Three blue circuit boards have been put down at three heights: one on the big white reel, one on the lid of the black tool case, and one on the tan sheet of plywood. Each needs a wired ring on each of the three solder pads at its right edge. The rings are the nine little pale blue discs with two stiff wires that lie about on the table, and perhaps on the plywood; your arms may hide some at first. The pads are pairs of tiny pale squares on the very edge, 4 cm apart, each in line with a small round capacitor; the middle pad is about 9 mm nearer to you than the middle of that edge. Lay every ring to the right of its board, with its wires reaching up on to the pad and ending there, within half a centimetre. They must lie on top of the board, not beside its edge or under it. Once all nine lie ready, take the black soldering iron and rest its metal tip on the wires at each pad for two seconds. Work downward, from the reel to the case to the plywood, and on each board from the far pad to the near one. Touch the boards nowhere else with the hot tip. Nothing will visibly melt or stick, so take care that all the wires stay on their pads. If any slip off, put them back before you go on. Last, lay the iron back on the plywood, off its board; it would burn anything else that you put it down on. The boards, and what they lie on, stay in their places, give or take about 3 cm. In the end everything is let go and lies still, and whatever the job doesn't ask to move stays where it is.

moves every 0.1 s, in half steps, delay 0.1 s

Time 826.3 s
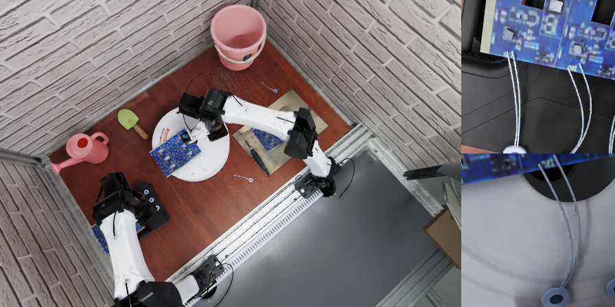C577 R483697313495600504454494589036 L424705246494600498423497563036

R546480445499538508500
R548480442498538506500
R548480440498538506500
R550480440498538506500
R552484442498540504500
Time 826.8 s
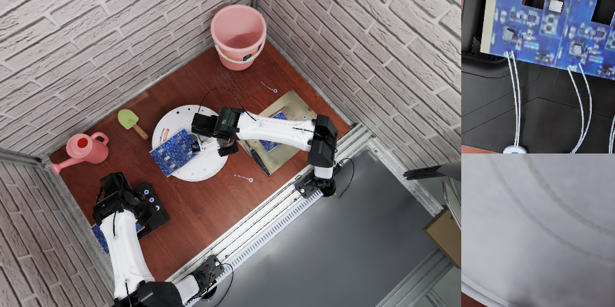C577 R494699300498600503472497596036 L424705246494600498423497563036

R554488442498540504500
R552498444498538504500
R552508446498538504500
R548514446498538504500
R544518447500536504500
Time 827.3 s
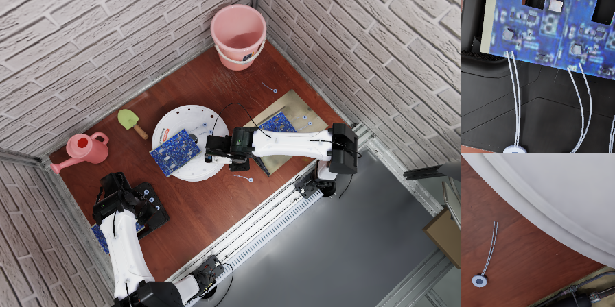C577 R506702287502600501492499600036 L424705246494600498423497563036

R542520447500536504500
R538518449498534506500
R526508468499528508500
R518504475499526508500
R512504477499524508500
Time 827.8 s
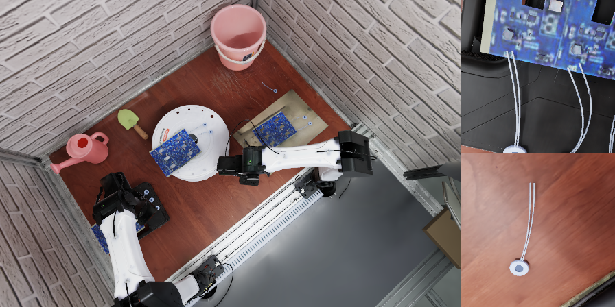C577 R516709277506600500509499600036 L424705246494600498423497563036

R514506475500520506500
R509508481500514506500
R501508492499510508500
R498506498499506508500
R496506500499504508500
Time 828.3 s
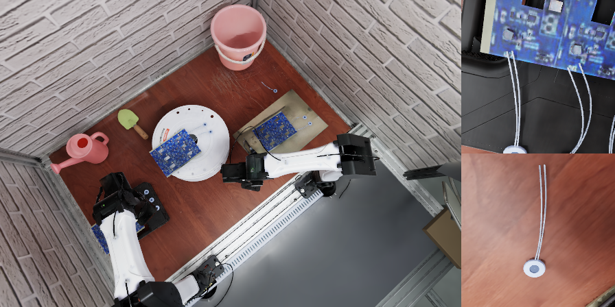C577 R518713273507600500518499598036 L424705246494600498423497563036

R494504500499502508500
R496506500499502508500
R498508500498502506500
R498504498
R496500498
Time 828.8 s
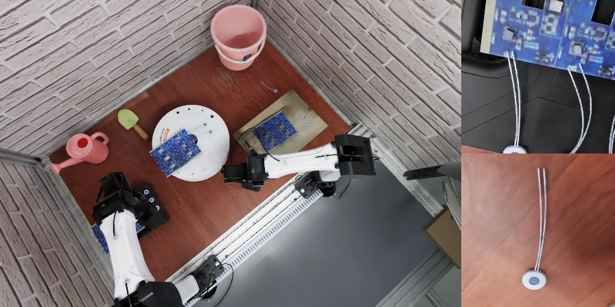C577 R518717273505600500519499598036 L424705246494600498423497563036

R496496498
R500496500
R502496500
R502496500
R502494500
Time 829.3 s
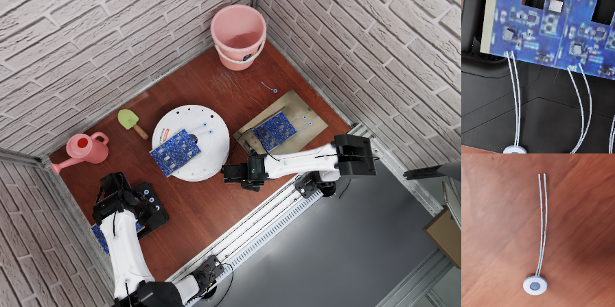C577 R518717273504600500519499598036 L424705246494600498423497563036

R500494500
R500494500
R498494500
R498494500
hold
hold
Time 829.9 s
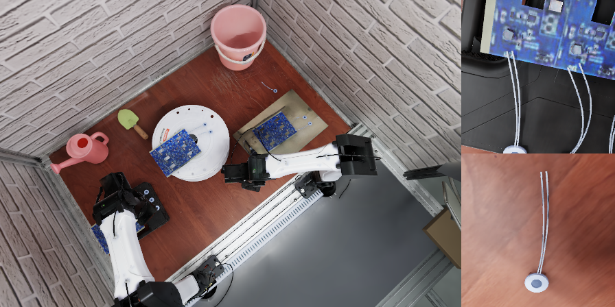C577 R518716273503600499519500598036 L424705246494600498423497563036

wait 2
R502518502500508500500
R502532502500514500500
R502542504500518500500
R498532502500514500500
R494532502500510500500
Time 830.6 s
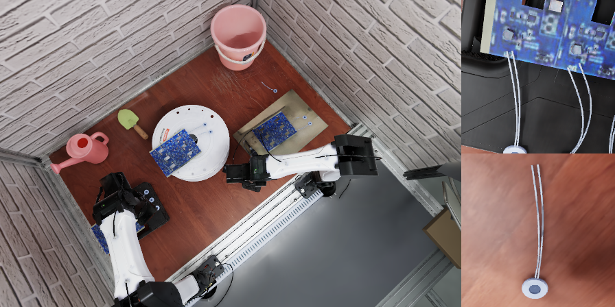C577 R519719273503600499524500597036 L424705246494600498423497563036

R494534502502506498500
R498532502
R500530502
R500528502
R502528502
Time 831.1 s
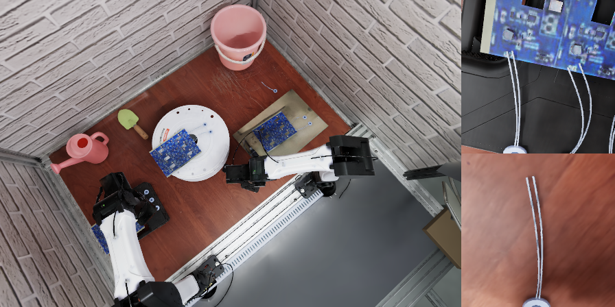C577 R518722273502600499527500596036 L424705246494600498423497563036

R502528504
R502528504
R502530502
R502526502
R502522502
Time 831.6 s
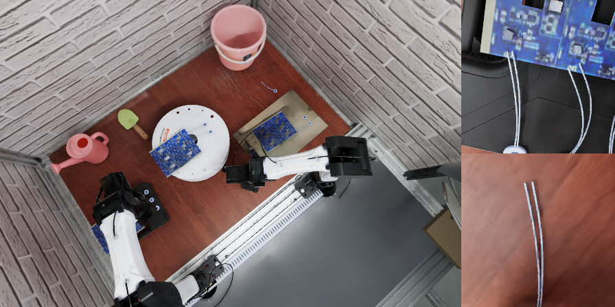C577 R518725273501600499528500596036 L424705246494600498423497563036

R502518504
R504516504
R506516504
R506516504
R504514502
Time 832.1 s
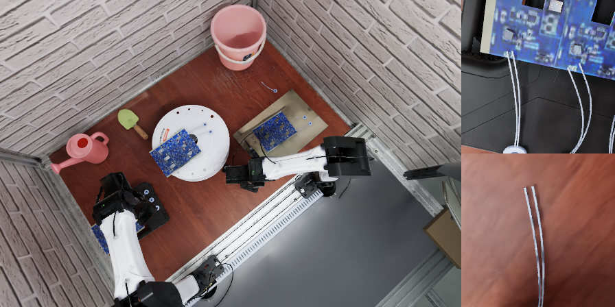C577 R518726273502600499528500596036 L424705246494600498423497563036

R502508502
R502508502
R502508502
R502506502
R502508502
R502508502
R502508502
R502508502
R502508502
R502508502
R504508502500500498484
R502508502500500498484
R504506500500500498491
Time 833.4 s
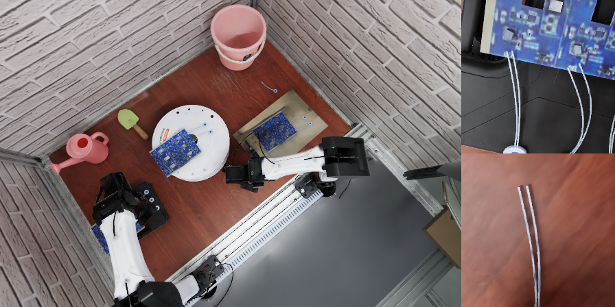C577 R518727273502600500528499596025 L424705246494600498423497563036

R504502500
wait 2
R504502500500500498491
R504502500500500498491
R502502500500500498495
hold
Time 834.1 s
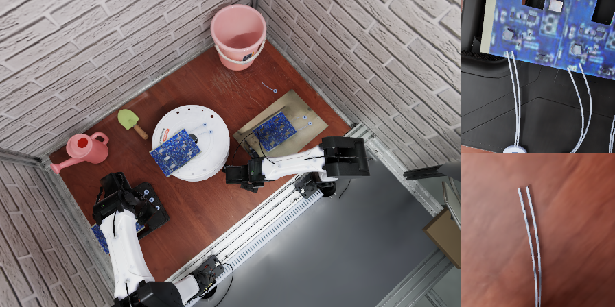C577 R518727273502600500528499596016 L424705246494600498423497563036

hold
R502478500500500498506
R502454500
R502454500
R494458500
R492468499
R490474499498500506500
R486474499499500508500
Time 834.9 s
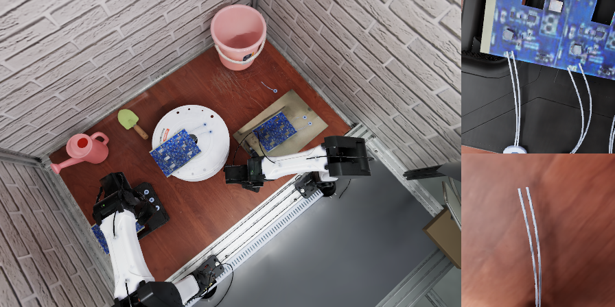C577 R520724273507600500528498596016 L424705246494600498423497563036

R484474499499500510500
R484478499499500508500
R490486501
R496496500
hold
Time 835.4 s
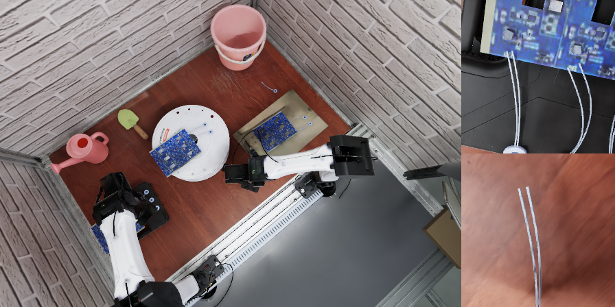C577 R518721273503600499528500596016 L424705246494600498423497563036

hold
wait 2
R500472500
R500444500
R491420509500494502500
R485414517500488502500
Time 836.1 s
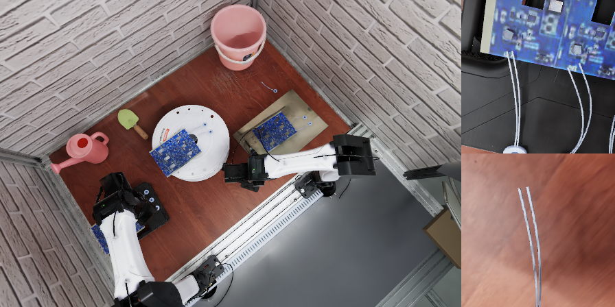C577 R517716273503600499528500596016 L424705246494600498423497563036

R486424529500480498500
R486434533500474496500
R484444533500468494500
R482452531500466494500
R473476538499458492500
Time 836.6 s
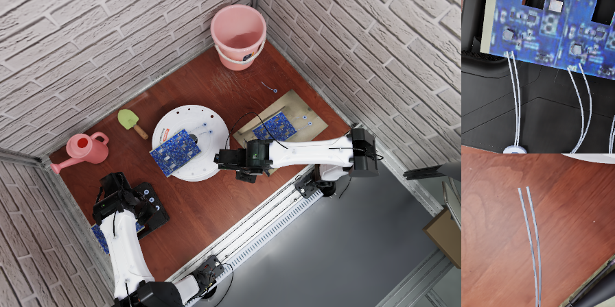C577 R511699280496600499519501598016 L424705246494600498423497563036

R465494547499454492500
R456506553500448494500
R450508556500446496500
R446506554500444500500
R444504554498442500500
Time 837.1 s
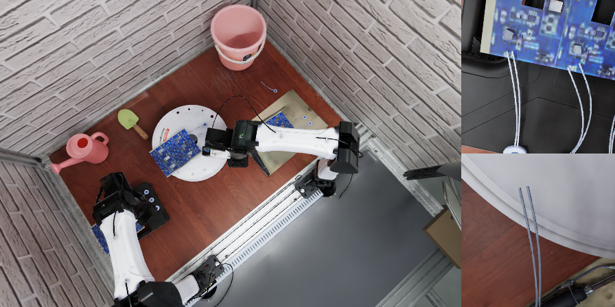C577 R502695291497600499496501600016 L424705246494600498423497563036

R444506552498442500500
R442508552498442500500
R447512548498444500500
R455514539498448498500
R466516531498456498500
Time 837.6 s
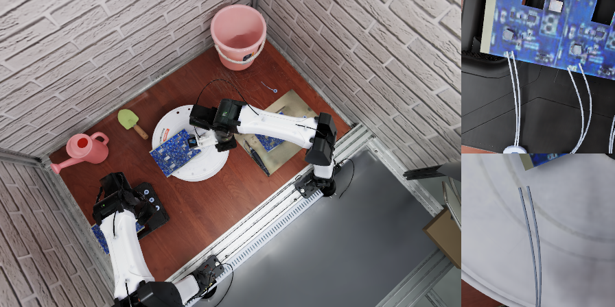C577 R490693303493600499469498595016 L424705246494600498423497563036

R473522520496462496500
R479526516496468496500
R486526507496478496500
R494532500496484494500
R496534494496490494500
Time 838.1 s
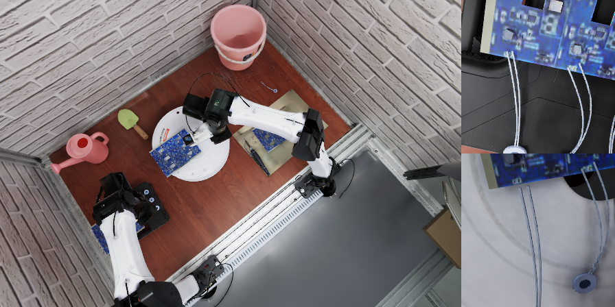C577 R485693310491600499451497587016 L424705246494600498423497563036

R496540494496492496500
R496544494496494496500
R496548494496494494500
R494546496496496496500
R494542496496496496500
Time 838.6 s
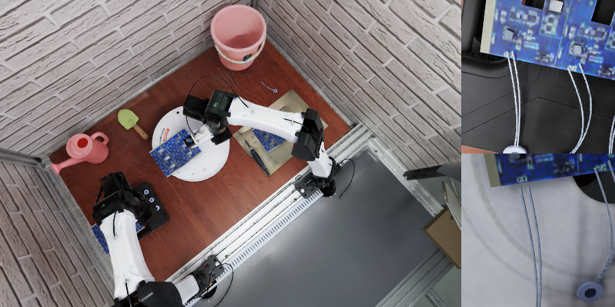C577 R485695310492600498448497586016 L424705246494600498423497563036

R496540496496496496500
R496534496496496496500
R498532494496496496500
R498532494496498494500
R500532494494498494500
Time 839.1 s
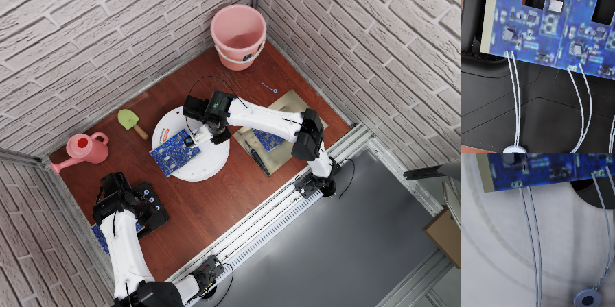C577 R484697310492600499448497585016 L424705246494600498423497563036

R498528494496498496500
R500518496
R500508498
hold
hold
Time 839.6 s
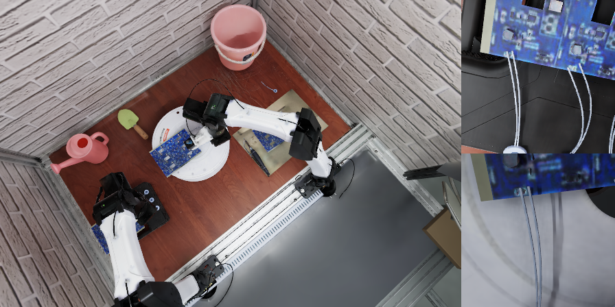C577 R484701309493600496447500585016 L424705246494600498423497563036

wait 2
R502498496
R501498492
R501498492
R502496496
R500492498
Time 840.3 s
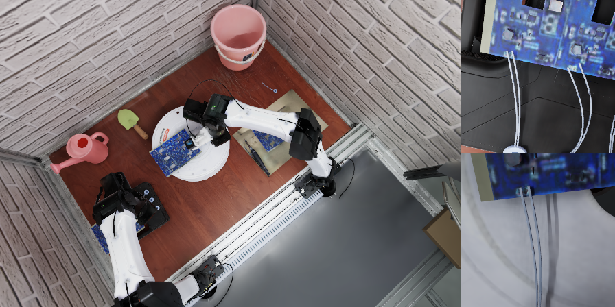C577 R485701309494600496447500585016 L424705246494600498423497563036

R500492498
R500492498
R500492498
R500492498
R500492498
R500492498
R500492498
R500494498
R500494498
R500494498
R500494498500500500514
R500494498500500500508
R500494500
R500494502
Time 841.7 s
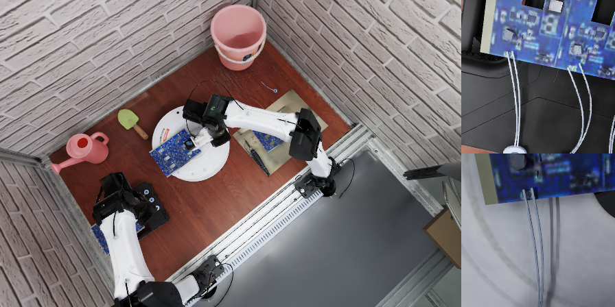C577 R485701309494600496447500585025 L424705246494600498423497563036

R500494502
R498494502
R498494502
R498478502
R498464502
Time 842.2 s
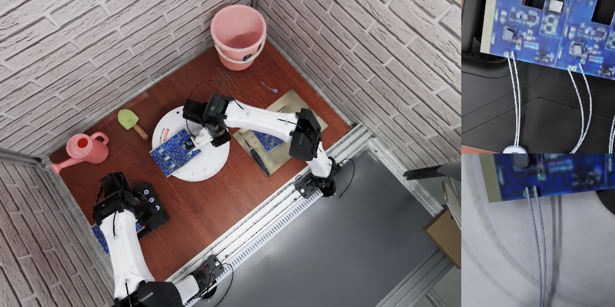C577 R485701308494600496447500585024 L424705246494600498423497563036

R500450502
R504448500
R502472500500500496512
R496496502498500494512
R492520503497500490506
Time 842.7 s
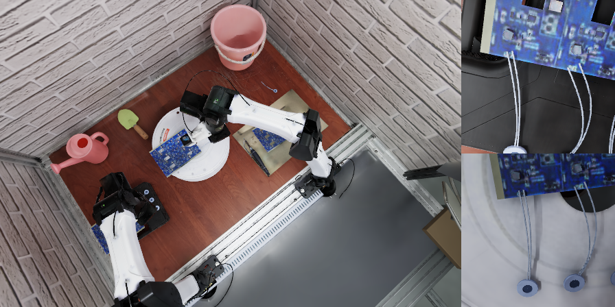C577 R483689309489599498447496585029 L424705246494600498423497563036

R488532503497500490500
R484540505497500490500
R484542503497500490500
R484536503497500492500
R488536503497500492500
